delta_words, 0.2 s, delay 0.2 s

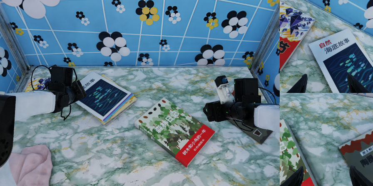R 285 626 508, -17 72 67, 97 -1 25, 78. L -266 622 578, -12 67 73, 89 -26 38, 71. Camera 716, 0 73 68, 100 0 0

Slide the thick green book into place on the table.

R left 32 down 7 near 6 tipnear 18 ccw 15 close 8 L right 7 down 19 away 28 tipnear 16 ccw 15 tipright 10 close 10
